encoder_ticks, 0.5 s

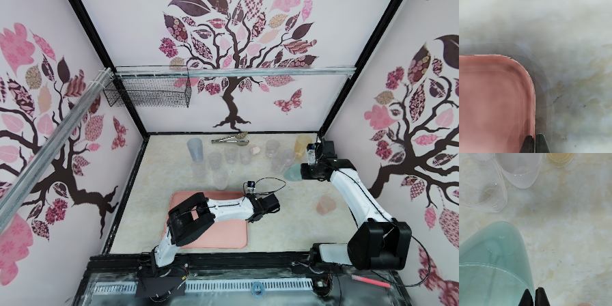R joints -1 79 64 -47 1 -1, 336 -312 170, 48 -1 -88, -1 -100 1, 4. L joints -68 119 81 -41 -29 -60, 243 -46 37, 53 5 -85, -4 -100 -9, 3. Camera -115 40 887, 62 -1 -78, -2 -100 -1
2039,2944,2778,1515,2056,2039,4,1271,3403,2968,1584,1717,1367,3

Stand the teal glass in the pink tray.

2039,2944,2778,1515,2056,2039,0,1214,3623,3352,1439,1695,1284,0
